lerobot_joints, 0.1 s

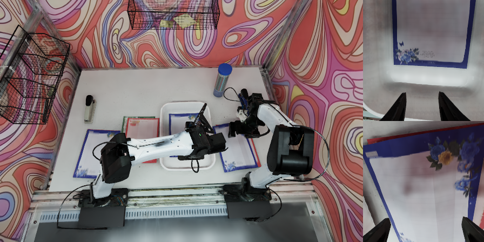R joints -6 91 55 -57 -10 -7, 250 -301 61, -1 18 -98, 0 -98 -18, 88. L joints -74 118 100 -75 -19 -75, 157 -52 114, 29 13 -95, 4 -99 -12, 39. Camera -128 -10 900, 49 -3 -87, -3 -100 1
{"right_j1.pos": -6.1, "right_j2.pos": 90.7, "right_j3.pos": 54.7, "right_j4.pos": -56.5, "right_j5.pos": -10.2, "right_j6.pos": -6.9, "right_grip.pos": 96, "left_j1.pos": -74.4, "left_j2.pos": 117.9, "left_j3.pos": 100.4, "left_j4.pos": -74.9, "left_j5.pos": -18.7, "left_j6.pos": -75.3, "left_grip.pos": 43}

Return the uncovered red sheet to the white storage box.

{"right_j1.pos": -3.4, "right_j2.pos": 87.7, "right_j3.pos": 57.2, "right_j4.pos": -60.9, "right_j5.pos": -10.1, "right_j6.pos": -4.0, "right_grip.pos": 100, "left_j1.pos": -64.3, "left_j2.pos": 105.3, "left_j3.pos": 88.0, "left_j4.pos": -68.7, "left_j5.pos": -13.2, "left_j6.pos": -63.8, "left_grip.pos": 87}
